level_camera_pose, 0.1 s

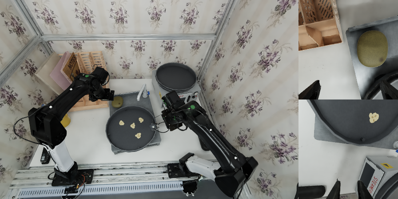R 103 629 356, -18 92 35, -42 -39 82, 24. L -259 661 525, -1 94 33, 100 0 0, 87. Camera 844, 2 78 62, 100 -2 0
R526657339482592535458461582024 L435665381499594533600500500087

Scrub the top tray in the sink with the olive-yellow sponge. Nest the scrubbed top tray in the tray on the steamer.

R523658333482591536459460582025 L436666382499594533600500501088
